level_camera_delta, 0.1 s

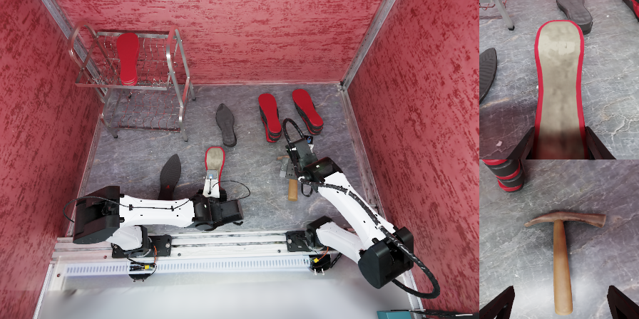R 221 824 385, 9 87 48, 98 -1 -18, 94. L -87 859 318, -2 65 76, 100 4 -1, 48. Camera 955, 1 89 46, 100 -1 0

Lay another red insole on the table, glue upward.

R500500500500500500501 L509540502510494495485
